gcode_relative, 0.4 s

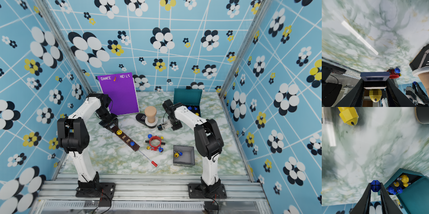R 371 -149 74, 19 -13 -97, 93 33 14, 20. L 322 247 115, -23 -28 -93, 79 -62 -1, 40. Camera -110 -53 880, 63 1 -78, 1 -100 0

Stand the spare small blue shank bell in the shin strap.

T1 G91 G1 X-9.8 Y37.7 Z16.1 A8.6 B-0.1 C-5.6 S0.0
T2 G91 G1 X0.0 Y0.0 Z0.0 A0.0 B0.0 C0.0 S0.0
